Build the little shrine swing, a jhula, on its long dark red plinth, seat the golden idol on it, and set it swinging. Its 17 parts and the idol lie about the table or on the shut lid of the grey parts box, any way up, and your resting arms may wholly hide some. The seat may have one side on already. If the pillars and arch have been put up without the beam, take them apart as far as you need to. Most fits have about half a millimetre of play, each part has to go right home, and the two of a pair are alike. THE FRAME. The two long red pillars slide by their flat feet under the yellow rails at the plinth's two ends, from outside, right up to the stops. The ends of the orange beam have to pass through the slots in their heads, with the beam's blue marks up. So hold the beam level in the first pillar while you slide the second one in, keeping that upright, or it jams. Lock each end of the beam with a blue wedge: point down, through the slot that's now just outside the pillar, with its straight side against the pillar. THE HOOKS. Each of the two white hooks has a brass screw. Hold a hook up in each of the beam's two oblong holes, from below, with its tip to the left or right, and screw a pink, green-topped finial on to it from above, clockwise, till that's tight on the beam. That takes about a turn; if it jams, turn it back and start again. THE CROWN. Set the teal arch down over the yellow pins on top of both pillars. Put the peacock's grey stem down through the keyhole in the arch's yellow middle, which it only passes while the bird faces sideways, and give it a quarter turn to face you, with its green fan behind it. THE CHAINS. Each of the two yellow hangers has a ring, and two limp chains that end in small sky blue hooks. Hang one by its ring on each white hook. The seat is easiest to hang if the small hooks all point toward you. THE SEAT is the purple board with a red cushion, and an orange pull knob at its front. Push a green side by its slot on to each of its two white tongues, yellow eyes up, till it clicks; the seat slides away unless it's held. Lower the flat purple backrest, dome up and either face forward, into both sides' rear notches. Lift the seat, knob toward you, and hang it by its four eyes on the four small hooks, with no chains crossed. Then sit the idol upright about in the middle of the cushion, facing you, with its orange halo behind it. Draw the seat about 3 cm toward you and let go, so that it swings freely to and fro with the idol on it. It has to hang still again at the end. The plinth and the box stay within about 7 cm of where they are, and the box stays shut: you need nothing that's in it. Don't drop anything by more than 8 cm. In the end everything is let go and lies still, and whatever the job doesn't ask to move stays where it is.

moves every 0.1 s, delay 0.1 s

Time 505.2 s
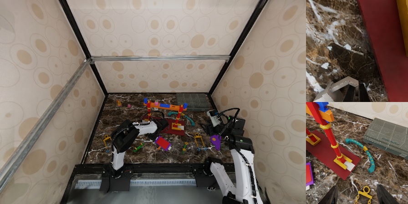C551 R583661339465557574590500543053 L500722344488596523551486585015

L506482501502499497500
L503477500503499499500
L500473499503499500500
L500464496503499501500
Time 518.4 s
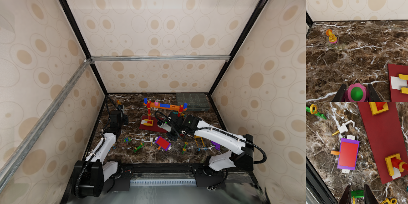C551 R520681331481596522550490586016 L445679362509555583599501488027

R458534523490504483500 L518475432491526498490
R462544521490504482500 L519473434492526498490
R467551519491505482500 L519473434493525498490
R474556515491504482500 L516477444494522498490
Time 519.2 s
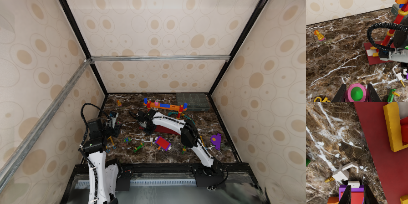C551 R496709344504600507553492584016 L446661338530558576593501463027

R509498495499499494500 L506497495501505500490
R508499496499499495500 L506496495501504499490
R509500495499499495500 L505496496501503499490
R509501495499500494500 L505496496501503499490
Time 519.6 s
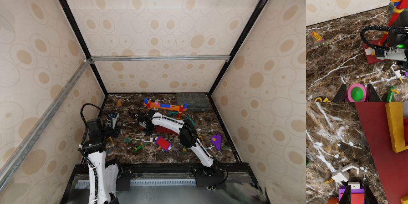C551 R496709344504600507553492584016 L446662338531558575592501461027

R509501495499499494500 L505496496501503499490
R508501496499500495500 L504496497
R505502497499500497500 L503496497
R504503499 L502496498
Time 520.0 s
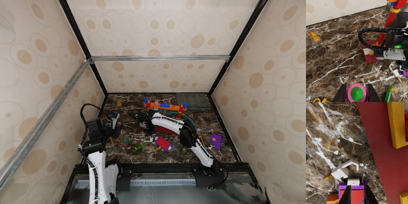C551 R498708343507599507552490585016 L447661337534557575591501459027

R502503500 L501498499
R501503500
R501503500
R500502500
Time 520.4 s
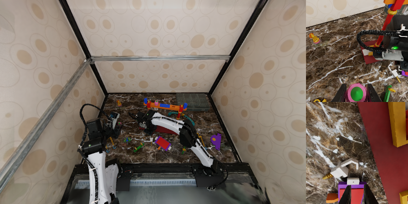C551 R498708343508599507552490585016 L448661337534557575591501458027

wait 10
R500509501501500500500
R498516502
R497514503502500502500
R495512505503500503500
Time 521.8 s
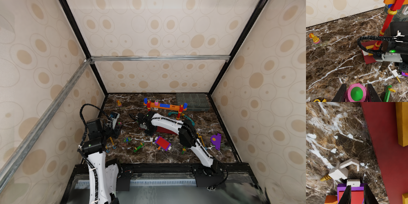C551 R499713342510599505552490585016 L448661337534557575591501458027

R495510506503500503500
R495507506504500503500
R495505506504500503500
R497505505503500503500
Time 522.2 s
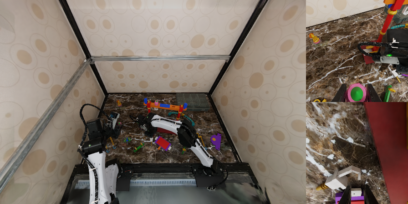C551 R500718343510599506552489585016 L448661337534557575591501458027

R496503505503499503500
R496502506503499503500
R496499505502499502500
R498497505
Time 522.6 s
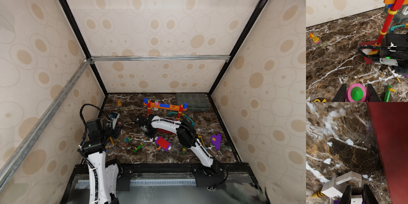C551 R500720343510599507552489585016 L448661337534557575591501458027

R499497504
R499497503
R499497503
R498495503
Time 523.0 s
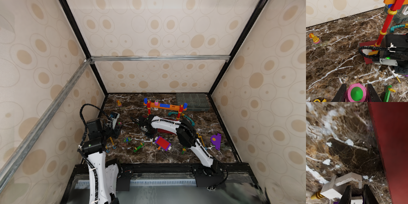C551 R500721342510599506552489585016 L448661337534557575591501458027

R497494504
R497494504
R497493504
R497494503
R497494502
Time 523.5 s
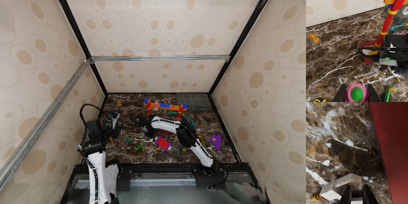C551 R500721343510599507552489585016 L447661337534557575591501458027

R498494502
R498494502
R499494501
R498494501
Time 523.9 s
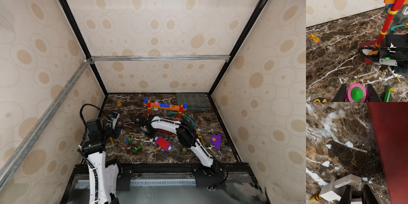C551 R500721343510599507551489585016 L447661337534557575591501458027

R499494501
R499494501
R499495500
R499496500
hold
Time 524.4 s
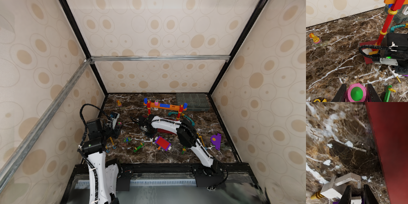C551 R499719343508599508551489585016 L447661337534557575591501458027

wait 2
R499503501
R498504501
R498507502
R498510502500501500500
R498511502
R500513501
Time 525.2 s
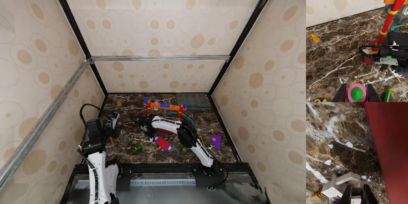C551 R499719344507599509551489585016 L447661337534557575591501458027

R502516500
R504515499
R503513499
R502510500
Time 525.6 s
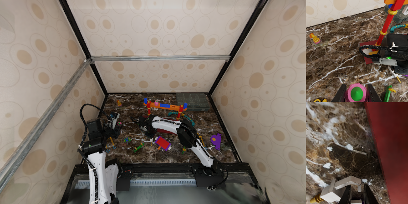C551 R499721343507599509551489585016 L447661337534557575591501458027

R502509500
R503509500499501498484
R503508499499501498484
R503508499
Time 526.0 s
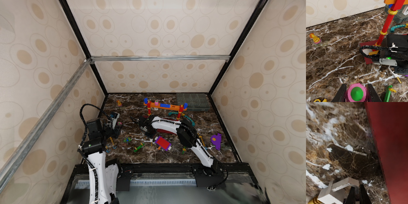C551 R499721344507599509551489585004 L447661337534557575591501458027

R503508499
R503508499
R503507499
R502507499
R502507499
R502507499
R502507499
R502507499
R502507499
R501490501500501500498
R500473502501501502498
R499467503506505503498 L504502500497500496490
R497462505511508505498 L508503500494500492490
